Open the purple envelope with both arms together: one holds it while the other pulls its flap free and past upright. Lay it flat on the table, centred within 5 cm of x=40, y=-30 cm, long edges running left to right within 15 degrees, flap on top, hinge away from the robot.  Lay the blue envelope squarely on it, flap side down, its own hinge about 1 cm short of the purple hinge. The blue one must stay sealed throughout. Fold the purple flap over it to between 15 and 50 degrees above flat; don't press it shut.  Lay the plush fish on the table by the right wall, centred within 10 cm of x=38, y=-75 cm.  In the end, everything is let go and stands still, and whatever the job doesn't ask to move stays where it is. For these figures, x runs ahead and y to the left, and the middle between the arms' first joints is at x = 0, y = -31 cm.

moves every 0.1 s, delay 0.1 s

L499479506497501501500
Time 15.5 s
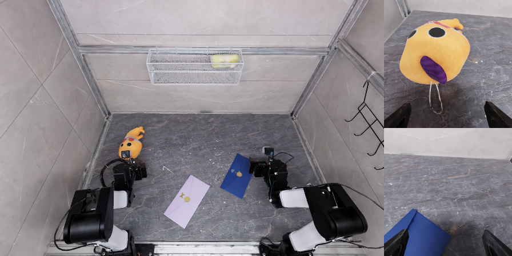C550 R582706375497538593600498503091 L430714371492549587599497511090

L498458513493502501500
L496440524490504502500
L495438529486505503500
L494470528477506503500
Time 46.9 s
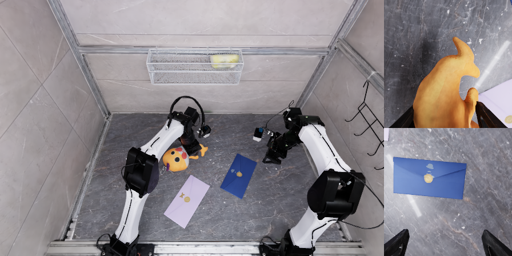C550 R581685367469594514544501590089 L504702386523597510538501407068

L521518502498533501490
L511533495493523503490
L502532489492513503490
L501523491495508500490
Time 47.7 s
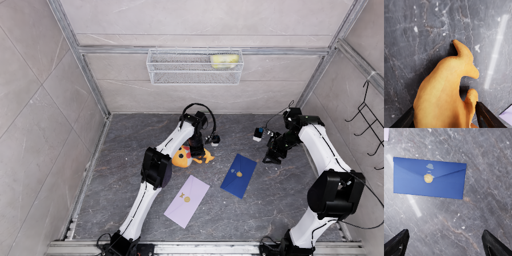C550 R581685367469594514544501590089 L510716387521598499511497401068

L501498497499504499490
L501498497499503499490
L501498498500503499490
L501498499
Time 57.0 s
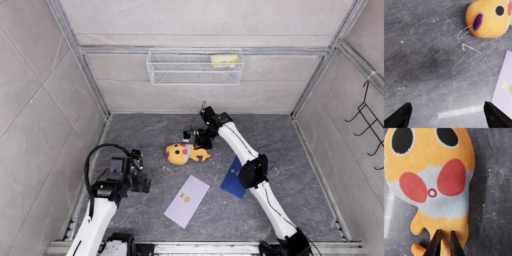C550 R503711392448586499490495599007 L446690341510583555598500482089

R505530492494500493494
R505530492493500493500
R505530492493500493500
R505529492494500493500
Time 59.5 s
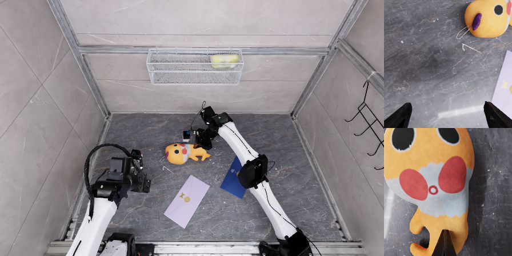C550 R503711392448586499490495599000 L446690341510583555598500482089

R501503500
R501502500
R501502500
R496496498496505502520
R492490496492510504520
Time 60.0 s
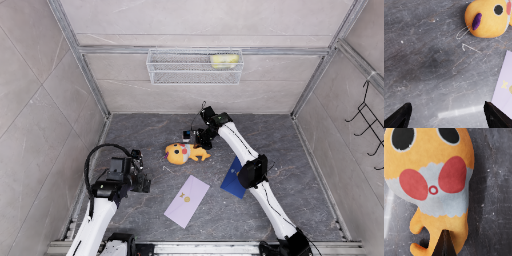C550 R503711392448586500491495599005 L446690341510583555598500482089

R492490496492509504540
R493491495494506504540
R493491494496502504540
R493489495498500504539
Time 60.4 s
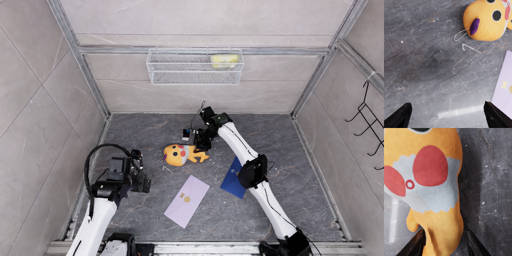C550 R503712393448586499500501600064 L446690341510583555598500482089

R494488495499499504526
R495487497499499504510
R496485499501499504500
R498484502502500504500
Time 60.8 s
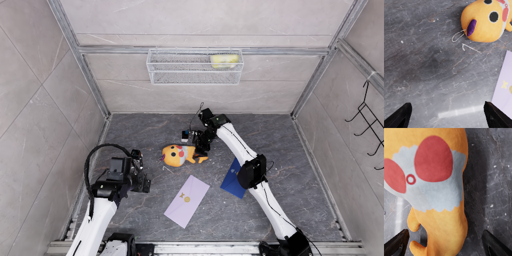C550 R501713390448585496499504600089 L446690341510583555598500482089

R500485504503500503500
R499491504503500503500
R498497504503500502500
R497503504503500502500
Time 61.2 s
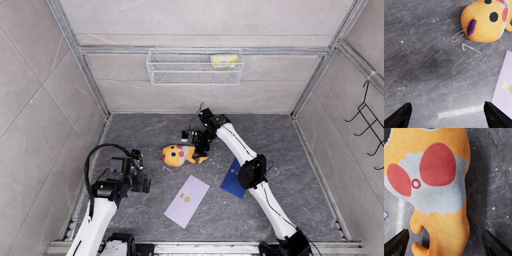C550 R501712390447584495498505600089 L446690341510583555598500482089

R497508505503500501500
R496512505503501501500
R497521502
R500529496497500498500
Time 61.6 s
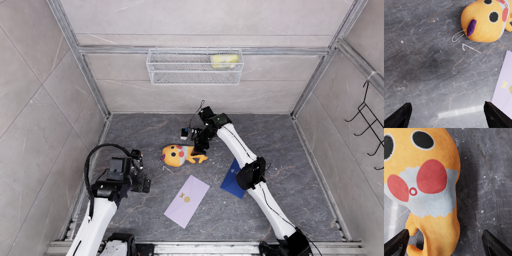C550 R499710392443582500499499600089 L446690341510583555598500482089

R502528494496500497500
R501527496497500497500
R500528497498500497500
R499530498499500497500
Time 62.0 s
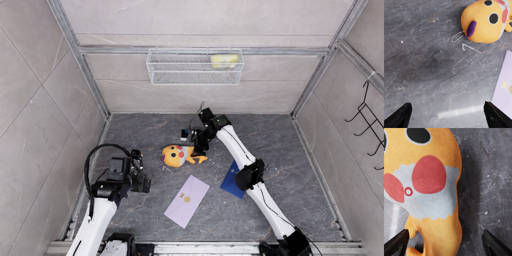C550 R499712392443582498499501600089 L446690341510583555598500482089

R499530498499500497500
R500529498499500497500
R500528499500501497500
R500527499500501496500
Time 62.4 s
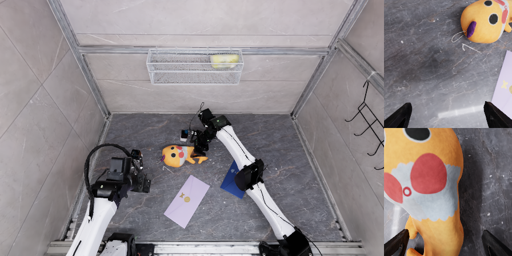C550 R499713391443582497498502600089 L446690341510583555598500482089

R500527499500501496500
R500527500500501496500
R502525500501501496500
R503519502501501497500
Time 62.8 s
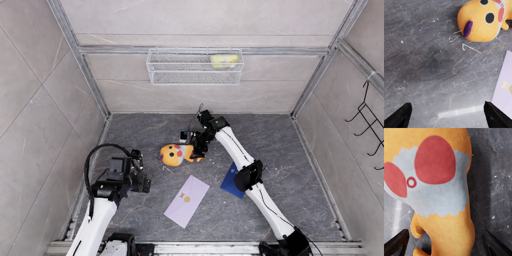C550 R498719390445583495498504600089 L446690341510583555598500482089

R504503503
R502488504504501502500
R501486503504501503500
R500487502503501503500
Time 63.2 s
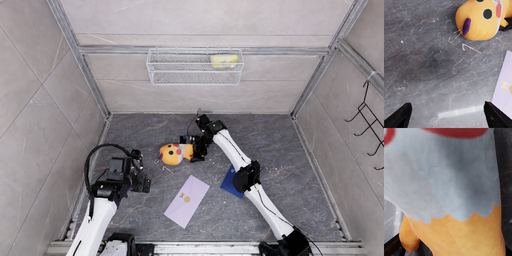C550 R499723390447585495498505600089 L446690341510583555598500482089

R500487501503500503500
R499487500503500503500
R499487500503500503500
R499488500503500503500
R499490500503500502500
R499494499
hold
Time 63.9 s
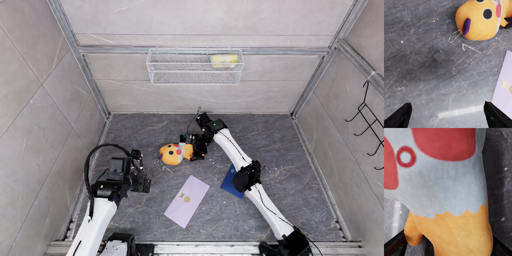C550 R498719391446584497498503600089 L446690341510583555598500482089

R500502498
R500503498
R500503498
R500502498
R500502498
R500502498
R501502499
R501503499
R501502499
R500502500499500500493
R500502499499500500493
R500502500500500500486
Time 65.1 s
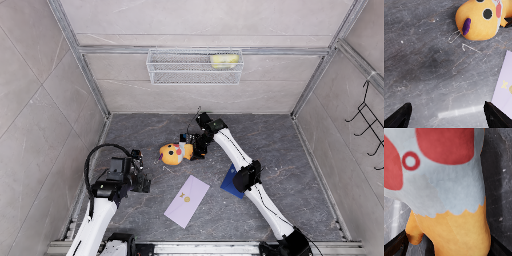C550 R498720390447585496498504600083 L446690341510583555598500482089

R499497501501500501486
R499497501501500501486
R500498500501500500486
R500499500500500500486
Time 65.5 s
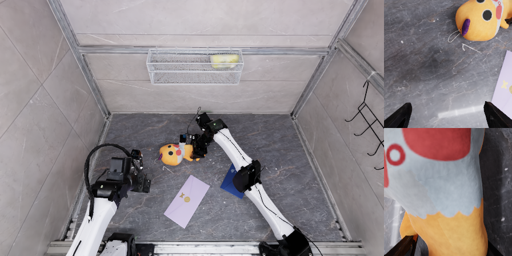C550 R498720391447584496498503600067 L446690341510583555598500482089

R500500500500500500486
R500500500500500500486
R500500500500500500493
R500500500500500500493
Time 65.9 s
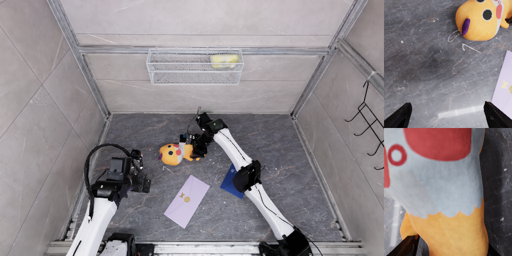C550 R498720391446584496498503600065 L446690341510583555598500482089

R500500500500500500493
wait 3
R499495501
R499490502
R498485503
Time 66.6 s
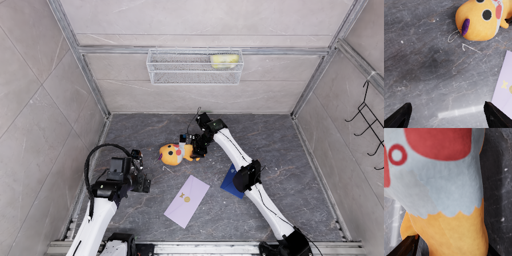C550 R498720390447585495498505600065 L446690341510583555598500482089

R497479505
R506468501503503501490
R516459496503506501490
R526452489502508500490
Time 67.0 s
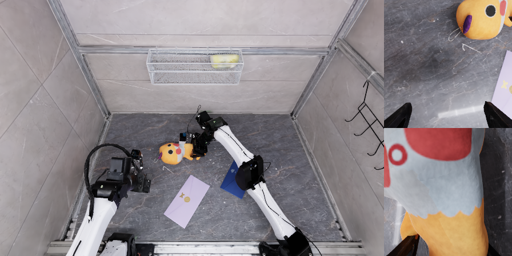C550 R499716389448585494498506600065 L446690341510583555598500482089

R532445489504511501490
R531442504510513505490
R536457503508515503490
R542479500504516500490
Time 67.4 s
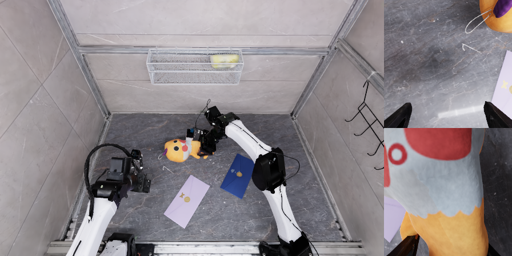C550 R510698382446584500507505600065 L446690341510583555598500482089

R544492500503517499490
R545496502503517499490
R533496505504514500490
R533494507505514500490
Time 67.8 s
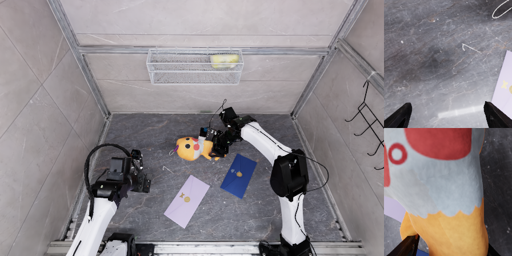C550 R524696379448585506522506597065 L446690341510583555598500482089

R535494505505514500490
R543497501503516499490
R537496503503514499490
R538496504504515499490
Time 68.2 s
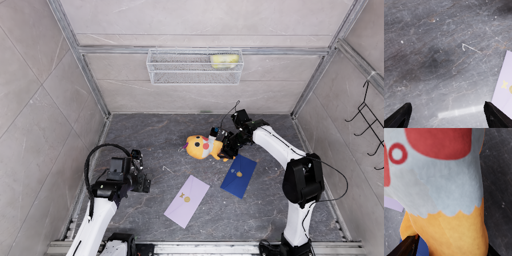C550 R536695377449585514534505594065 L446690341510583555598500482089

R538498502504515499490
R545500499503516499490
R538498502503514499490
R539497503504514499490
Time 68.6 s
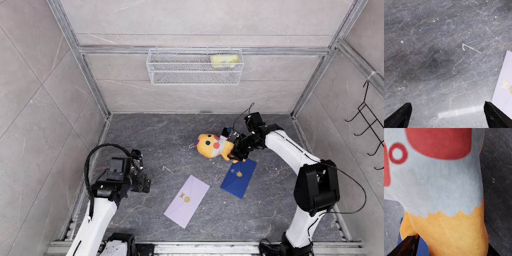C550 R548695376451585521546504589065 L446690341510583555598500482089

R539499501503515499490
R544501498502516499490
R539500500502514499490
R539499501503514498490
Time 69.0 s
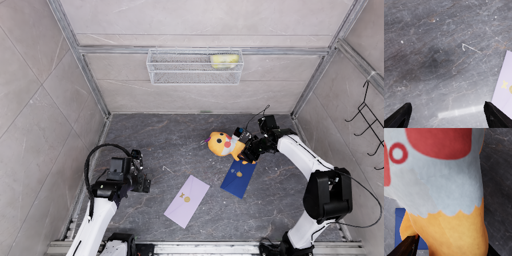C550 R560694374455585528558504582064 L446690341510583555598500482089

R539500499503514498490
R545501497502516498490
R539501498502514498490
R539501499502514498490
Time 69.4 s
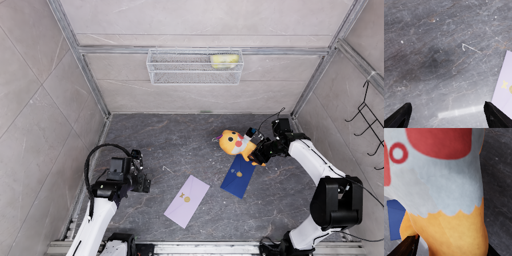C550 R570693373458584534567503575064 L446690341510583555598500482089

R540501498502514498490
R547502496501516499490
R540502497501513498490
R539502497501513498490
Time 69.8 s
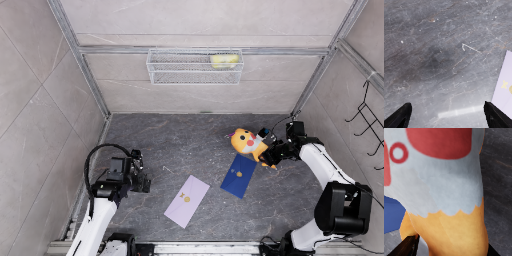C550 R585693371465584541578502563064 L446690341510583555598500482089

R539502495501513498490
R545503493501515498490
R539502495501513498490
R538502495501512498490
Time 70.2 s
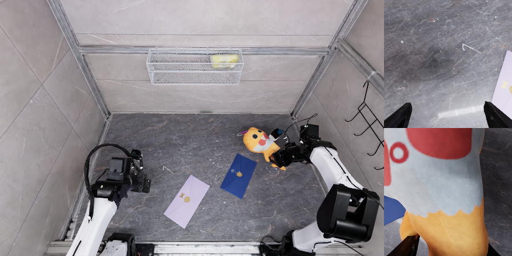C550 R595693369470584545584502554064 L446690341510583555598500482089

R539503495501513498490
R545503493501514498490
R539502494501513498490
R538503495501512498490
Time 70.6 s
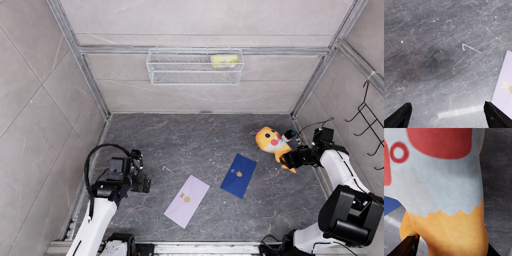C550 R609693367477584549592502540064 L446690341510583555598500482089

R539503495501512498490
R545504494501514498490
R536504496501511498490
R532513498501509498490
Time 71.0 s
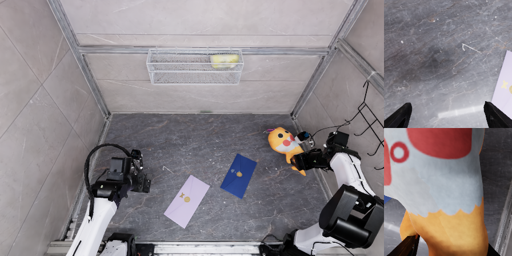C550 R621692364484584552596502528064 L446690341510583555598500482089

R531523499500509498490
R526538500500508499490
R520548499499506499490
R512545501499503499490
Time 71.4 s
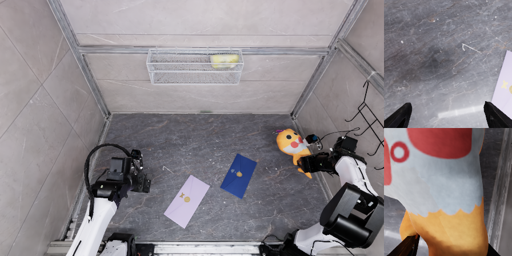C550 R627699363487584553598501522064 L446690341510583555598500482089

R509536504
R510528506502502497490
R509526505502502498490
R508525503
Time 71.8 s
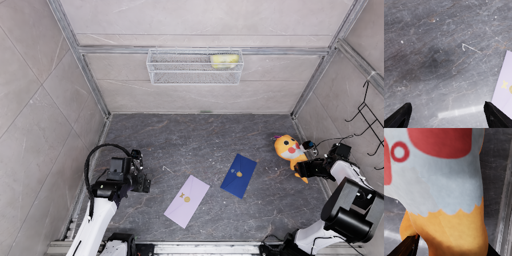C550 R627707363487584553598501522064 L446690341510583555598500482089

R507522502
R506520501
R505519500
R505520500
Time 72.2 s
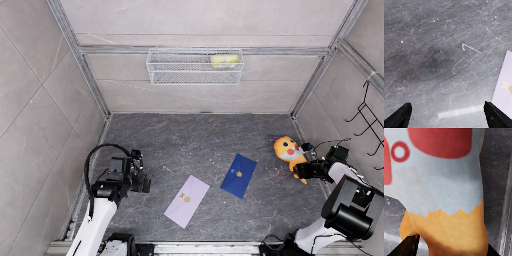C550 R628711364488583554598500521064 L446690341510583555598500482089

R504521499
R504519499
R504516499
R504513499
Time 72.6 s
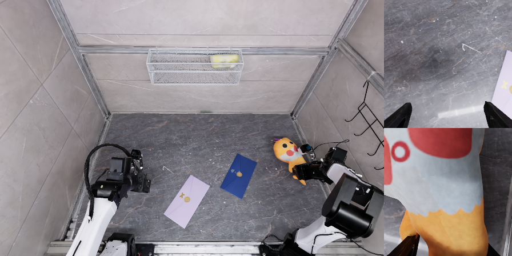C550 R628713364488583554598500521064 L446690341510583555598500482089

R504512499
R503512498
R503512497
R502511497
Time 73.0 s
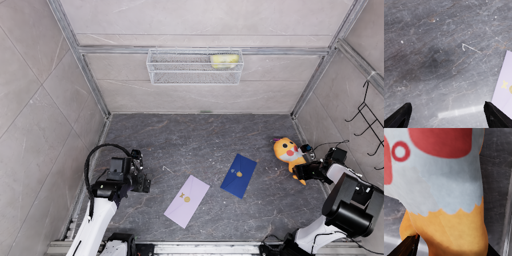C550 R629715364489583554598500521064 L446690341510583555598500482089

R501506499
R501502500
hold
hold
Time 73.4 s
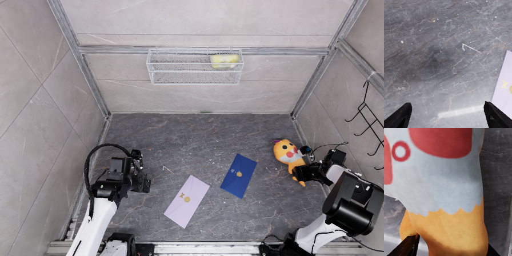C550 R629716364489584554598500520064 L446690341510583555598500482089

hold
hold
R500498501499500500514 L515511491491507502493
R501496503499500500512 L530522482482513504493
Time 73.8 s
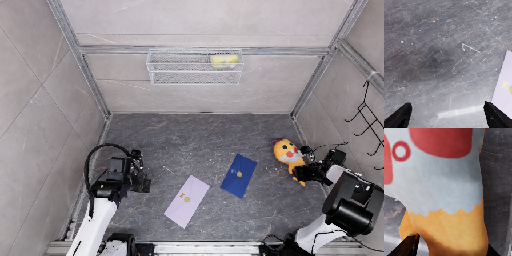C550 R629716364489584554598500520067 L447690341510583554598500481087

R501496503499500500523 L542530473474518506486
R501496503499500500514 L541533470471517508486
R502484496499500500508 L537533468471515508486
R502472490 L535529467473514508486
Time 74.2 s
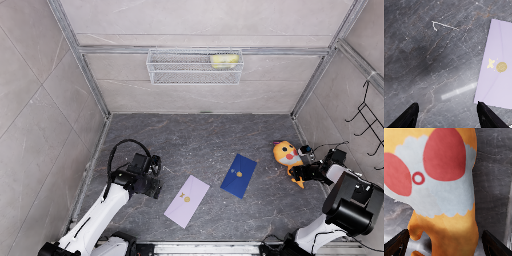C550 R630715364489584554598500520089 L463701333514596526590498457067

R503460485 L537530466473514508487
R503450482 L541531465473514507493
R496441482 L527521474480508505500
R487437481 L512509483488502502500
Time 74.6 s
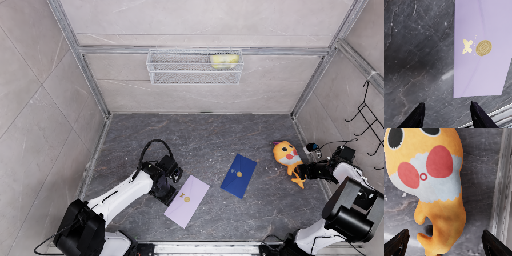C550 R632703361491584554598499518089 L476711325507600499581494442055

R469444482498492502495 L500499490494498500500
R456452483498487503495 L497496493496497500500
R438475485497477504486 L497497494497498500500
R424491489496468505486 L497497494497498501500
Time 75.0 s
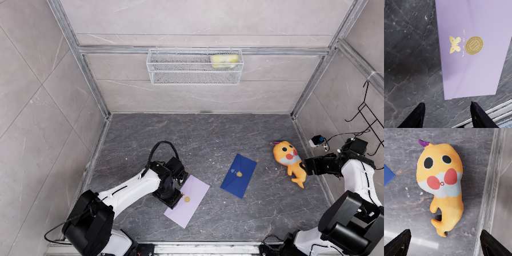C550 R624688358487583554596498526080 L477711324507600497581492443055

R418502491497462505486 L497497495497498501500
R417505492498460505486 L498498497
R418507492499460505486 L499499498
R418509491498459506486
